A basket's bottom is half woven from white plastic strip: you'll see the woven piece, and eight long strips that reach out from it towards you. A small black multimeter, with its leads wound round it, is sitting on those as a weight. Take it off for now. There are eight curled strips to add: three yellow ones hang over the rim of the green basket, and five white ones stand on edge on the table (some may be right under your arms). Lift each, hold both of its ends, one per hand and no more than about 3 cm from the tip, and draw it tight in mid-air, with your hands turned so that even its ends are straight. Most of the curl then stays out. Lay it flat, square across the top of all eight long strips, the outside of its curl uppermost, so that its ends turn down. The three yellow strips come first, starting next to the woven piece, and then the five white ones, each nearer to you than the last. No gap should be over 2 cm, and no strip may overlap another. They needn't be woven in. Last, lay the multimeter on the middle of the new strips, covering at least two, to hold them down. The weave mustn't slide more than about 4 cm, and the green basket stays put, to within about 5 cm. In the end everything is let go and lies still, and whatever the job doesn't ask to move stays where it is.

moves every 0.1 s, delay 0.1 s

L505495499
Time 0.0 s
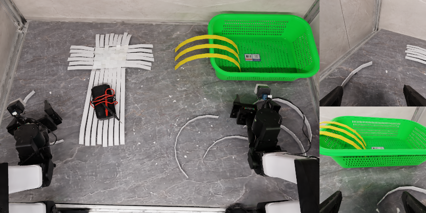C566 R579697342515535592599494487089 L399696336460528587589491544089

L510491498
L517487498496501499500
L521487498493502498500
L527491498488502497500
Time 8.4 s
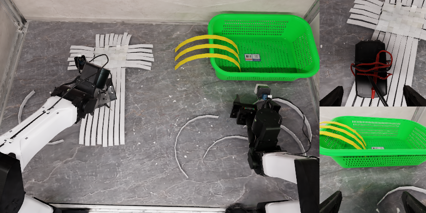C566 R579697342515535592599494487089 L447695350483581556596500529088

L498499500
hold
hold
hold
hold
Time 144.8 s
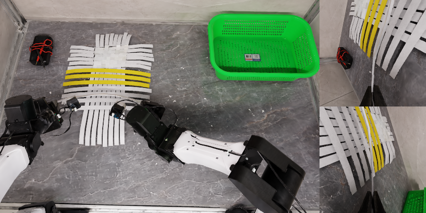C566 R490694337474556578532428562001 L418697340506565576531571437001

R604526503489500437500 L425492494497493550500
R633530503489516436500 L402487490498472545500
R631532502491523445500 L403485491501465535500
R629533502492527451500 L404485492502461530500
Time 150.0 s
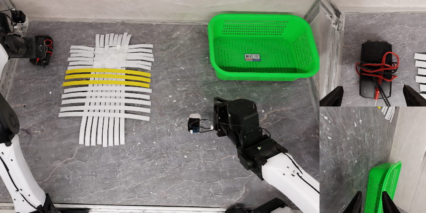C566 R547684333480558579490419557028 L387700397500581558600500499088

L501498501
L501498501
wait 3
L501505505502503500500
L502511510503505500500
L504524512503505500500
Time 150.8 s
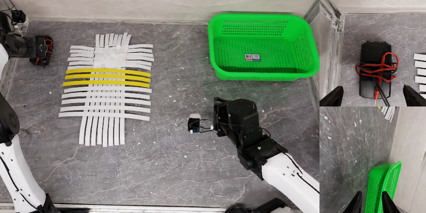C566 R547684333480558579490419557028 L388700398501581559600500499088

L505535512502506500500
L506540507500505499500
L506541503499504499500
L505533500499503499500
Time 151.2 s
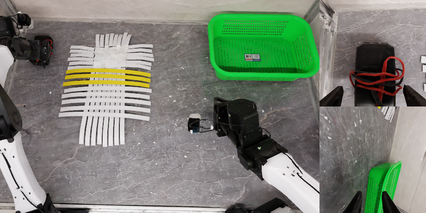C566 R547684333480558579490419557028 L388710400502581559600500496088

L504525499
L502513500501502500460
L501505501501501500460
L504488500502502500460
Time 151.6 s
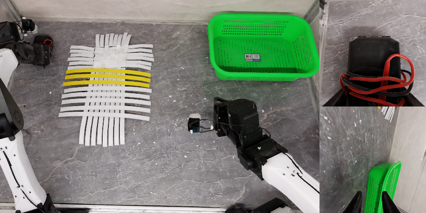C566 R547684333480558579490419557028 L389714400503581558600500496067

L506472498502502500460
L520462485501502500460
L533453472499501500460
L548444463502500501490
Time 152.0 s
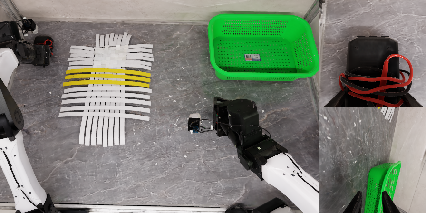C566 R547683333480558579491418557028 L393712396504584555600499495067

L553438465506499501490
L554444466509498501490
L551453467509496501490
L550465466508495501490
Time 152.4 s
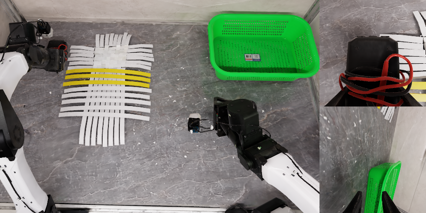C566 R547683333480558579491418557028 L413700383505584554600499492067

L550471465507495500490
L551475465507495500490
L551477465507494500490
L551480465507494500490
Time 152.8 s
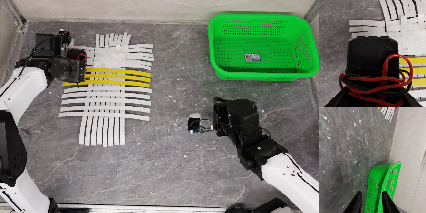C566 R547683333480558579491418557028 L431697371505585553600499492067

L550485465507493500490
L543492468507493499490
L537497472507492499490
L520500484507492499490
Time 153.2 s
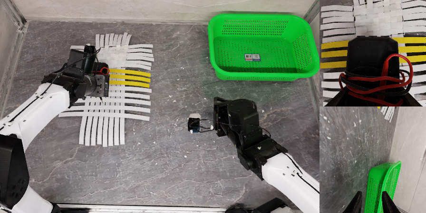C566 R547683333480558579491418557028 L452698356505585552600500491067

L508499494508492499490
L498493503508493499490
L494489507508494499490
L494487507508496499490
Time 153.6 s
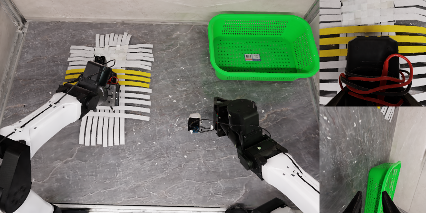C566 R547683333480558579491418557028 L456701353503585553600500495067

L495487506507497499490
L495488505507497500490
L494489504506497500490
L495489503505498500490
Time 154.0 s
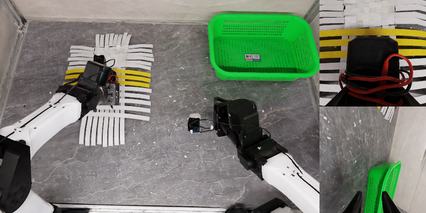C566 R547683333480558579491418557028 L456701354502584555600500496067

L497490503504499499490
L499493503
L499498501
L498502500
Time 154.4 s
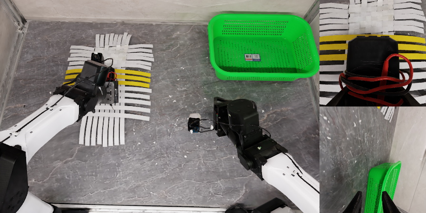C566 R547683333480558579491418557028 L455697355502581559600499497067

L498503499
L499502499
hold
L501502499
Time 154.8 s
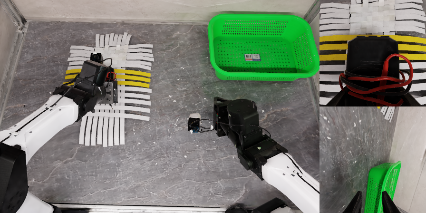C566 R547683333480558579491418557028 L455698354502581558600499497067

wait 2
L500509499
L500517499498500501490
L501522499
L501525501
L501527502
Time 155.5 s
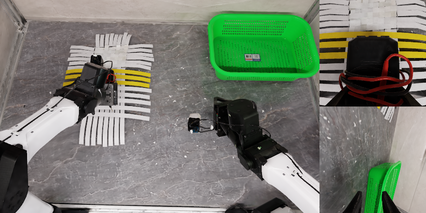C566 R547683333480558579491418557028 L455701354502581558600500497067

L501527501
L502521502
L502515503
L502507504501500500490
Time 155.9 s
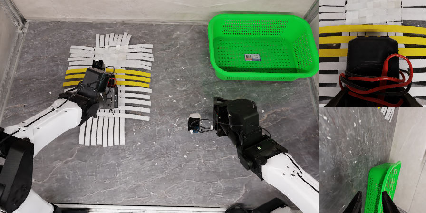C566 R547683333480558579491418557028 L454706354502582557600500497067

L502503503501500500490
L501504502500500500523
L501504501500500500523
L501505501500500500521
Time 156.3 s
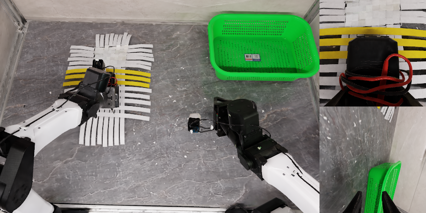C566 R547683333480558579491418557028 L455705355502580559600499497088

L500506499
L499508497
L499508496497500501500
L499508496497500501500
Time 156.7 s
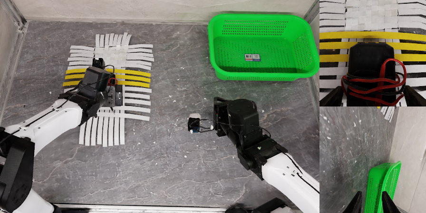C566 R547683333480558579491418557028 L455705355503580560600499497088

L500498497497500501500
L500489498497500501500
L501472496
L503454495
L490441493
L476436489
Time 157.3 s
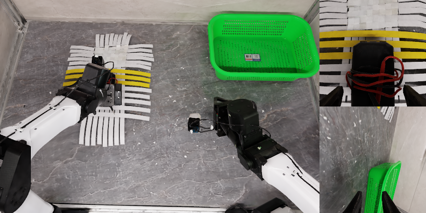C566 R547683333480558579491418557028 L455700354502581558600500498088

L459449479
L446462472497501501500
L441475467496503502500
L441484464495505502500
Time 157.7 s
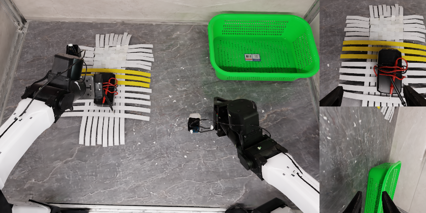C566 R547683333480558579491418557028 L437680350499578562600499504088

L448493466495507501500
L455496469495508500500
L472499476496509499500
L485500482497509499500
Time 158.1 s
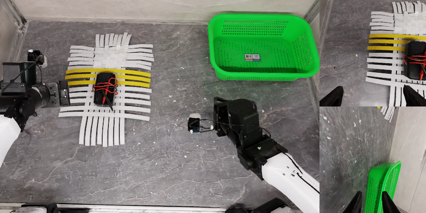C566 R547683333480558579491418557028 L417678341495580560600501506088

L499500488498509499500
L506500492499508498500
L508498495499506498500
L506498496500504498500
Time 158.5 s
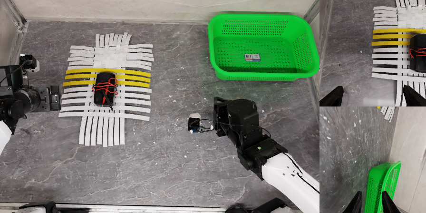C566 R547683333480558579491418557028 L416679340498581558600501501088

L505497496500504498500
L505497496500503498500
L504497497
L503498498
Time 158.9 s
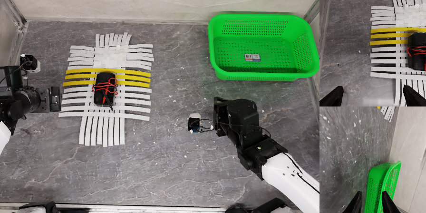C566 R547683333480558579491418557028 L417678339501581558600500499088

L502499499
hold
hold
hold
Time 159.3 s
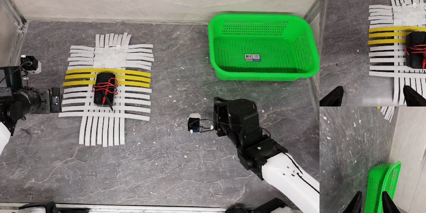C566 R547683333480558579491418557028 L417678338502582558600499498088

hold
hold
hold
hold
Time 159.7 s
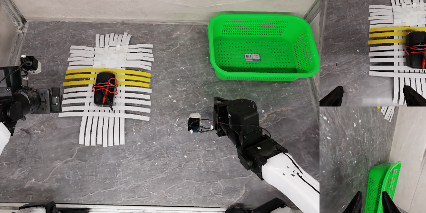C566 R547683333480558579491418557028 L417678338502582558600499498088

hold
hold
hold
hold
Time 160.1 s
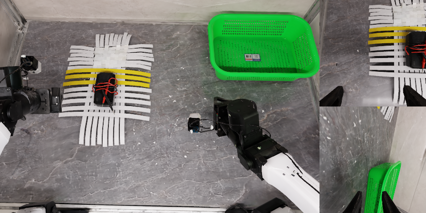C566 R547683333480558579491418557028 L417678338502581558600499498088

hold
hold
hold
hold
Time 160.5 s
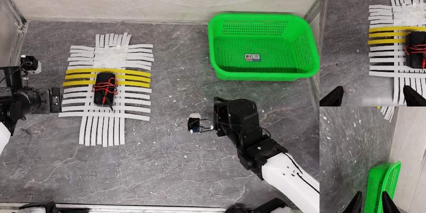C566 R547683333480558579491418557028 L417678338502581558600499498088

done
